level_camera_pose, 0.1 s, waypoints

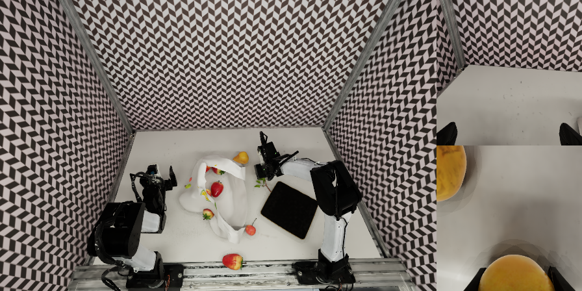R 202 867 539, -10 90 42, 97 0 23, 52. L -265 747 476, -14 10 99, 99 -1 14, 92. Camera 889, -1 77 63, 100 2 0
R551717385490590542597500523052 L434687369486510599599499514092

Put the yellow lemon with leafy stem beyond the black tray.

R551717385490591541597500523012
